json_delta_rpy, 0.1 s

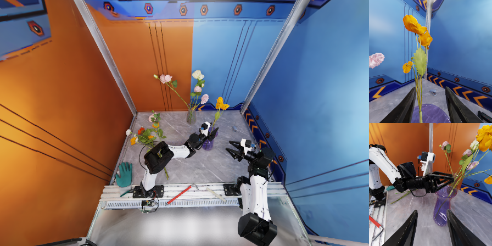R 198 -219 252, 57 82 -1, 82 -57 1, 55. L 334 -145 273, 61 -75 27, -79 -61 7, 54. Camera -133 59 878, 64 -1 -77, -2 -100 -1

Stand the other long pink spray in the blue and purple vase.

{"left": {"position": {"x": -5.4, "y": 14.7, "z": -0.5}, "rotation": {"roll": 0.8, "pitch": 1.4, "yaw": 0.3}, "grip": 0.59}}
